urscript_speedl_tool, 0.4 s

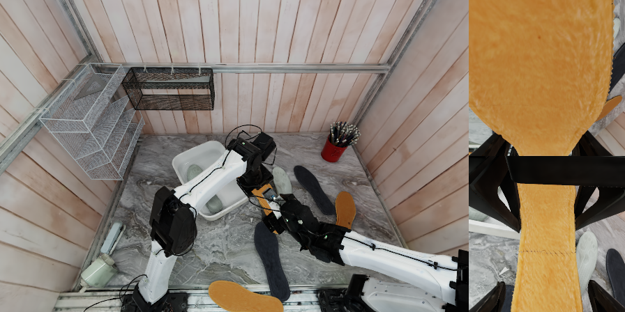R 134 665 325, -33 55 77, 78 -30 55, 86. L 86 651 385, 27 96 11, 79 -28 54, 64. Camera 801, 0 77 63, 100 0 0

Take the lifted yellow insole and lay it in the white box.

speedl(in_tool([-0.042, 0.032, -0.084, -0.02, -0.07, 0.01]), a=5) # right
rq_move(22) # right
speedl(in_tool([0.108, -0.007, -0.023, -0.05, 0.06, 0.06]), a=5) # left
rq_move(192) # left
